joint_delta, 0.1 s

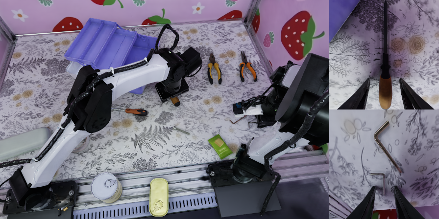R joints -35 86 39 -43 0 -114, 171 -430 17, 0 -1 -100, 98 -21 0, 39. L joints -57 148 132 -62 -12 -75, 324 -130 21, 27 -4 -96, 30 -94 13, 60. Camera -132 -45 697, 50 -6 -86, -12 -99 0

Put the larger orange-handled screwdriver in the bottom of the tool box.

R500500500499500500499 L500500500499500500501
